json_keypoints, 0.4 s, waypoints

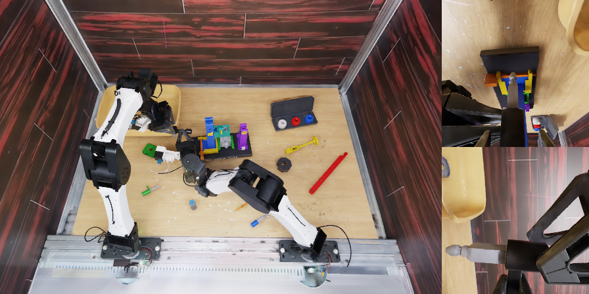R 391 147 145, 96 29 5, -4 -5 100, 11. L 396 181 175, 3 -40 -91, 100 6 0, 40. Camera -137 -15 981, 49 2 -87, 2 -100 -1
{"right": {"points": [276.4, 112.3, 138.9, 391.8, 147.6, 129.8, 390.5, 146.2, 161.0]}, "left": {"points": [392.8, 229.5, 284.6, 425.8, 182.8, 174.9, 366.1, 179.3, 174.7]}}

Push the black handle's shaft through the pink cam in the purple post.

{"right": {"points": [276.4, 112.4, 138.7, 391.5, 147.5, 135.5, 390.6, 146.5, 155.4]}, "left": {"points": [392.2, 225.8, 281.3, 425.7, 180.0, 171.3, 365.5, 177.0, 170.7]}}
